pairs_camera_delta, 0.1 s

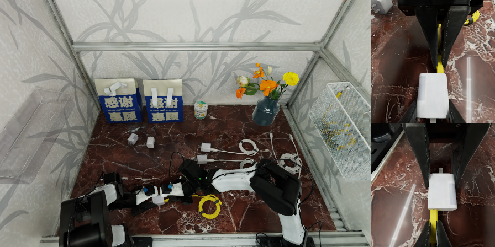R -65 322 840, -73 56 38, -25 -75 62, 8. L -134 327 836, 78 24 58, 24 75 -62, 35. Camera 875, 1 -63 -77

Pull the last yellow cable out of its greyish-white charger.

R: position x=+31 y=-14 z=+1 rotation rx=+1.0 ry=+5.9 rz=-2.2 grip=-8 | L: position x=+0 y=-1 z=-1 rotation rx=+0.0 ry=-0.1 rz=-0.1 grip=-35
